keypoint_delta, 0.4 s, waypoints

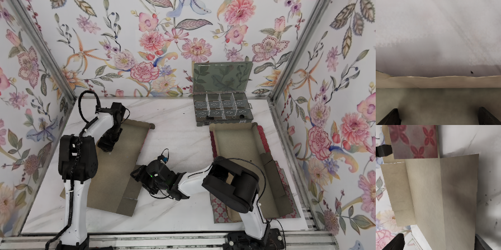R -188 848 363, -77 56 32, 52 83 -21, 69. L -364 884 559, -38 92 7, 20 0 98, 80. Camera 900, 2 79 61, 100 -2 0

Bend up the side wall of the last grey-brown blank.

R498495501498494504500502502 L498507500505502503503501494
